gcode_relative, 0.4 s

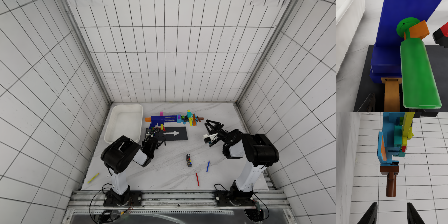R 394 -196 177, 72 69 9, -9 -4 100, 35. L 364 178 29, 87 5 -49, 6 -100 0, 35. Camera -120 61 893, 65 0 -76, 0 -100 0

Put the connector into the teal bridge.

T1 G91 G1 X0.0 Y0.0 Z0.0 A0.0 B0.0 C0.0 S35.2
T2 G91 G1 X7.3 Y-0.2 Z0.8 A0.0 B0.0 C0.0 S0.0
